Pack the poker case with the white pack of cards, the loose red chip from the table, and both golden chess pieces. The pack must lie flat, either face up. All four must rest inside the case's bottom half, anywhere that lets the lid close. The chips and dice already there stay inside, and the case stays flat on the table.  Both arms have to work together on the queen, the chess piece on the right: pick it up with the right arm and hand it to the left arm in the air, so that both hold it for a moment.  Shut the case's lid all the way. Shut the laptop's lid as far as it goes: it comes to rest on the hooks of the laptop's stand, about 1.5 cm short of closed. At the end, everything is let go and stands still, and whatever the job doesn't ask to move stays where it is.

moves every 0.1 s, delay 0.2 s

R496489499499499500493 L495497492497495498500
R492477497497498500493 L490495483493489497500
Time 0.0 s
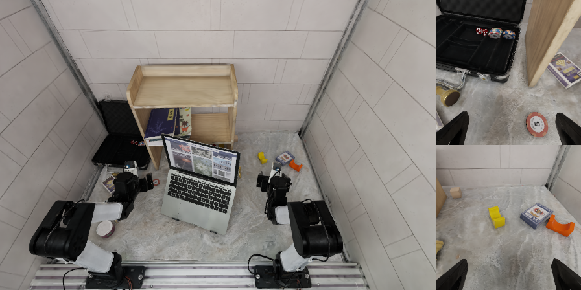C549 R563705379517536592599497483092 L408710380494547588599496509093

R486456496496496500484 L481488470489480494500
R480441497495495500487 L474484461485473492500
R477440494491494500481 L469489454481469491500
R478451489486494500487 L466497450478466490500
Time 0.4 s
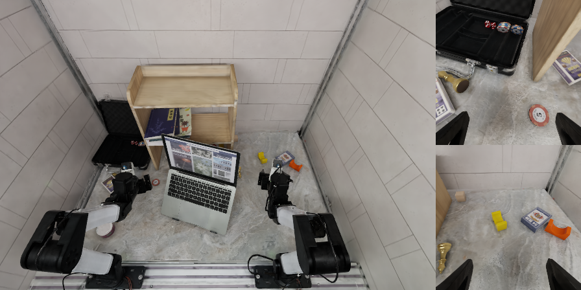C549 R562699378516537592599497484080 L406709376489552585599494516093

R479461484482495499481 L465510443475465490494
R479465482481495499487 L465518439473464490494
R479462482482495499481 L464521437474463490491
R481457482483495499487 L464521438475463491494
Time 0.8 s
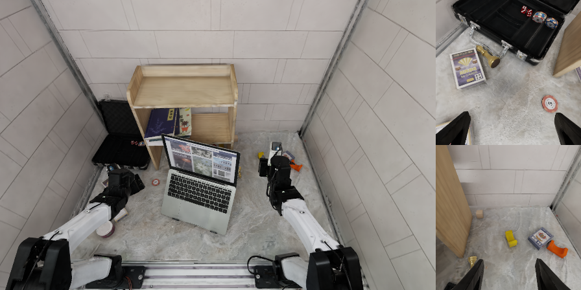C549 R554673379509536593600497492056 L399703365474566570589489544090

R482454482484495499481 L470518446479468492494
R480455483484495499487 L475515454482473494500
R476461483483495499482 L485508469488482497500
R473465483482494499488 L491502481493489499500
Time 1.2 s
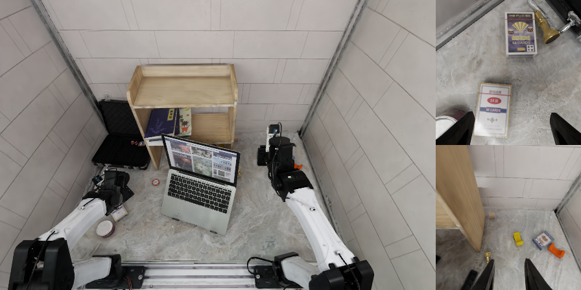C549 R547653377503545589600497499032 L389709349463583541569495573081

R467469483482494499487 L495497491497494501500
R463471483483495498493 L495496495498496501500
R454484483483495498490 L495495497499497502500
R450495484483496497495 L495495498499497502500
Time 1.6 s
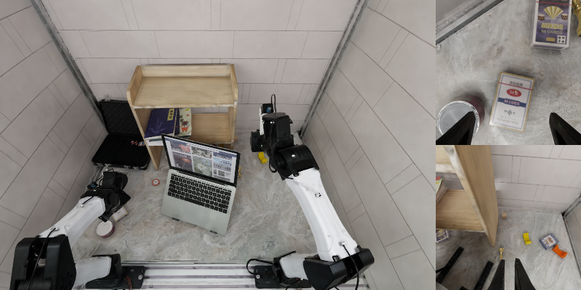C549 R534631375493553584600499509008 L387712342461588528558500581079

R448510486483497496500 L495495498500497502500
R447518489484499496500 L496497498
R457521491486500495500 L497499498
R467518493489502496500
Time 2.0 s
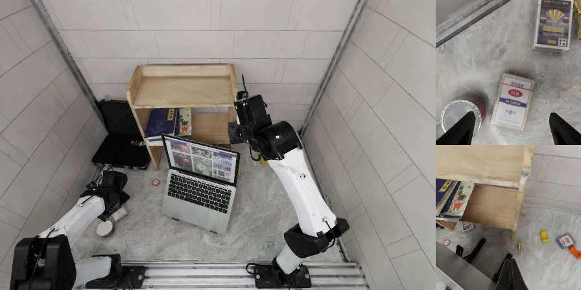C549 R514624373484562577598501519000 L386711342460588527557501582079

R488513494493503496500
R501509494495504496500
R509506495497504496500
R507502497499503497500
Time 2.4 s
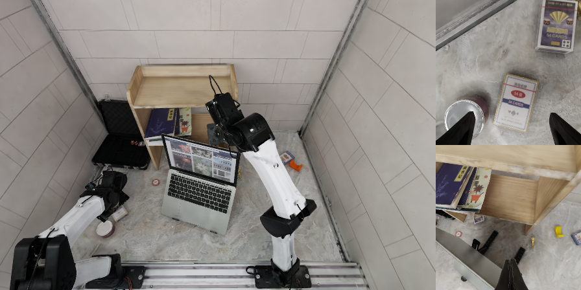C549 R501628372483569570598502522000 L385711342459587526556502583079

R504504499499503498500
R503504500499502498500
R502503500
R501502500
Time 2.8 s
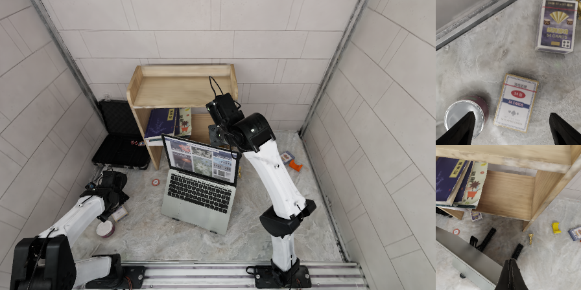C549 R502628371485571569598501520000 L385711342459587526556502583079

hold
hold
hold
hold
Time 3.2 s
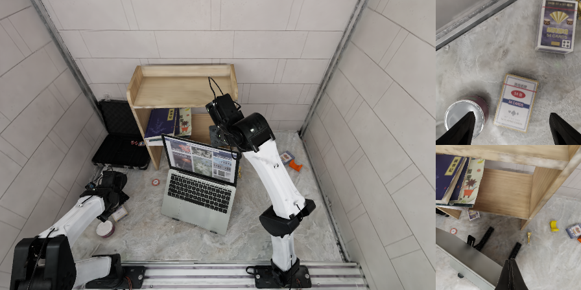C549 R503629371487571569598500519000 L385711342459587526556502583079

hold
hold
hold
hold
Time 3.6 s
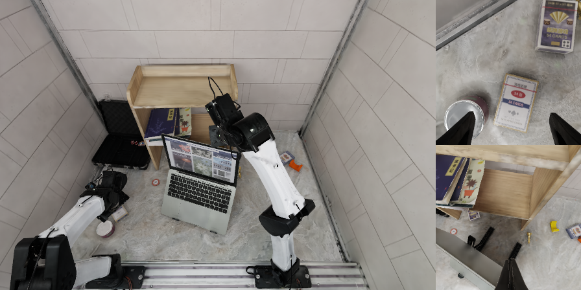C549 R503629371487571569598500519000 L385711342459587526556502583079

R500506502498500500505 L500508503500507500500
R501512504496501499500 L500516505500513500500
R501518505494501499500 L501525506500518499495
R502521506493501499500 L503531505498520499495
R501519505494500499500 L505525506499518499494
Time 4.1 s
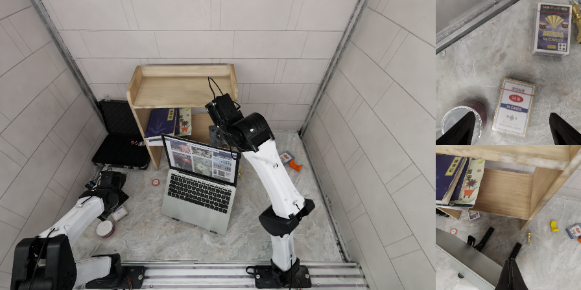C549 R503630371487572569598500519000 L384712343459587529559501580078

R501515505495500500500 L504521508500514499500
R500512504496500501500 L503519507500511499500
R499511505496500502500 L502520505499508498500
R499509505497500502500 L503518502498506498500
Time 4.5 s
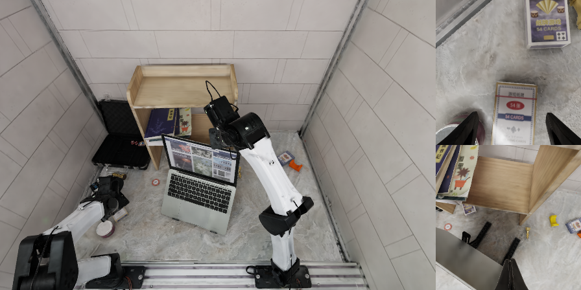C549 R503635372490576564598498518000 L384718344463587534569501572072

R499509505497500502500 L503517501498505498500
R499511505496500502500 L503517500498504498500
R499512505496500501500 L502518499498503498500
R499512506496500501500 L502519498498503498500
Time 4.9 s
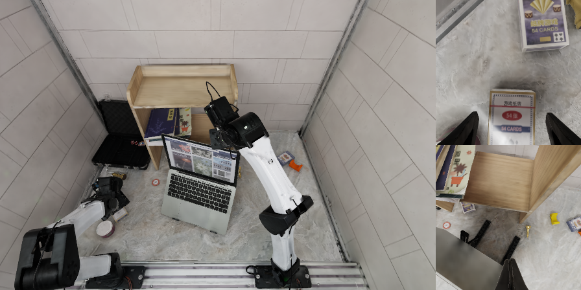C549 R504637372491578562598498518000 L383721347465586536572501569072

R499511505496499501500 L503516497498503498500
R499509504497499501500 L504514496498503498500
R499506503 L504512496498502498500
R499505502 L504511495497502498500
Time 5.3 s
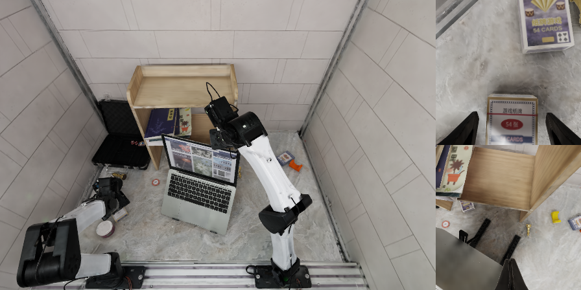C549 R504639373491579560598498517000 L382723348465586536573501569072

R499503502 L505512493497502498500
R499503502 L505511493497502498495
R499502502 L504510494497502498495
R499502501 L503506497498501499490
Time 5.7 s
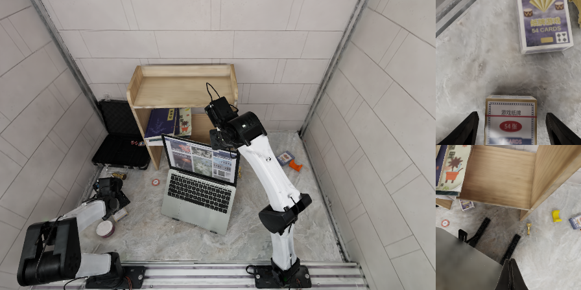C549 R504640373491580559598499517000 L382724348465586537573500568070

L502503499499501500490
L501501500500500500490
R501498499 L501500500500500500490
R501498498 L501500499500500500490
